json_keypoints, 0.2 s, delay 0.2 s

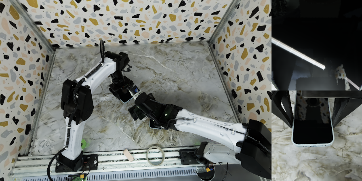R 251 -7 114, 56 40 -73, 58 -81 1, 92. L 331 63 66, -31 -20 -93, 59 -80 -2, 74. Camera -8 10 775, 45 -1 -89, -5 -100 -1
{"right": {"points": [183.3, -54.4, 200.8, 218.1, 38.5, 113.2, 283.0, -52.3, 113.8]}, "left": {"points": [367.9, 86.3, 178.0, 359.1, 24.6, 65.1, 303.1, 100.6, 67.4]}}

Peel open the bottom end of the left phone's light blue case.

{"right": {"points": [193.9, -41.4, 199.6, 232.2, 57.4, 119.9, 300.0, -32.6, 120.7]}, "left": {"points": [363.3, 87.0, 185.9, 343.1, 39.1, 74.4, 310.1, 82.4, 75.1]}}
